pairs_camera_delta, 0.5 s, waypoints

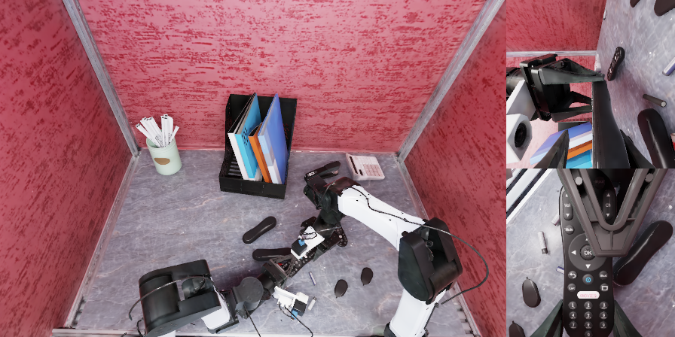R 169 248 844, -28 81 52, -65 -56 51, 45. L 106 270 808, 73 -43 53, -9 70 70, 50. Camera 910, 1 -65 -76

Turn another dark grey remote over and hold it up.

R: position x=-7 y=-7 z=-5 rotation rx=+2.7 ry=-1.0 rz=+1.3 grip=-45 | L: position x=+5 y=+3 z=+5 rotation rx=-0.2 ry=+0.2 rz=+1.3 grip=-8
